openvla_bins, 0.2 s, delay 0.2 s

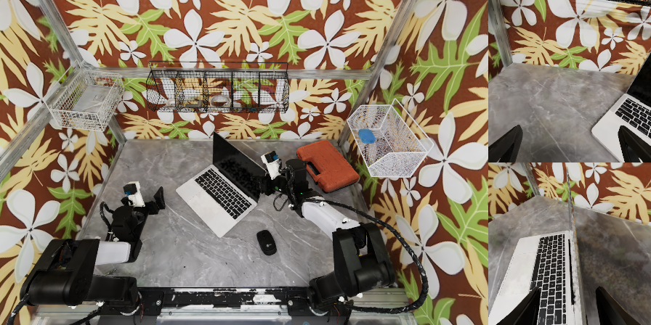R 55 49 872, -67 -24 70, 73 -39 57, 55. L -363 108 879, 1 -68 73, 99 -8 -8, 94. Camera 882, 1 -63 -78

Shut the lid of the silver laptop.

127 131 132 130 125 128 150 128 128 128 128 128 128 255
